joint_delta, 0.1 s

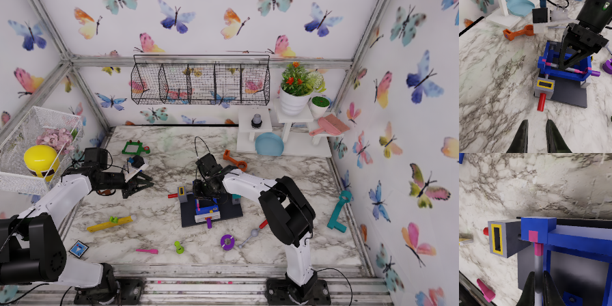R joints 42 113 78 -27 -14 37, 318 41 81, 18 51 -84, 19 -86 -48, 7. L joints 7 84 57 -38 51 59, 318 212 174, 34 -74 -58, -91 -42 0, 21. Camera -125 -75 881, 63 -1 -77, 0 -100 1

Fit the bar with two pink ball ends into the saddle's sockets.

R497499507481485501493
